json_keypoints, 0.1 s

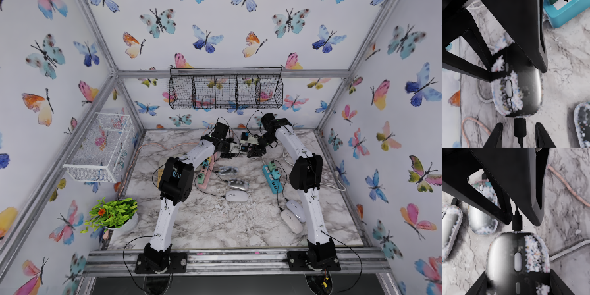R 486 -86 105, 1 59 -81, 100 -5 -2, 55. L 491 -20 104, 32 -62 -72, -85 15 -50, 31. Camera -107 69 884, 63 -1 -78, -1 -100 0
{"right": {"points": [484.4, -156.8, 201.8, 448.8, -84.3, 105.5, 523.4, -88.2, 103.9]}, "left": {"points": [453.1, 54.3, 190.8, 469.3, -16.0, 91.6, 512.4, -23.8, 117.1]}}

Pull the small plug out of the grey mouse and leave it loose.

{"right": {"points": [484.4, -156.9, 201.8, 454.0, -84.7, 105.4, 518.3, -88.1, 104.1]}, "left": {"points": [452.1, 52.0, 191.4, 468.6, -18.8, 92.8, 510.6, -26.5, 117.7]}}
